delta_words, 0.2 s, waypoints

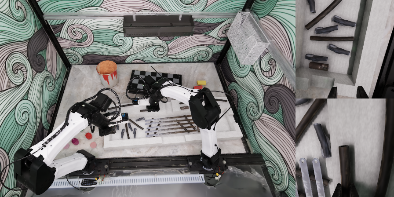R 17 850 483, -25 97 -1, -5 0 100, 9. L -167 782 328, 30 95 7, 25 -1 -97, 23. Camera 918, 1 83 55, 100 -1 0

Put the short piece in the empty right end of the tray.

R right 7 up 31 near 3 tipnear 1 tipright 1 close 9 L right 0 tipaway 0 close 1
